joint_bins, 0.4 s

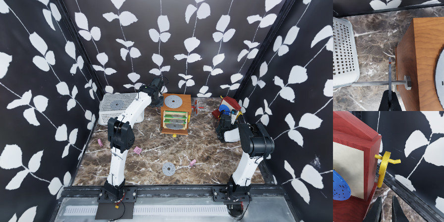R joints 0 109 41 48 49 3, 421 -431 102, 60 -76 -24, -73 -64 21, 17. L joints -25 123 126 -61 -9 -16, 490 108 197, 50 -8 -86, -11 -99 3, 3. Camera -122 56 856, 64 -1 -77, -1 -100 1

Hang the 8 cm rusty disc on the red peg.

128 128 128 128 128 128 42 140 120 114 135 134 138 0
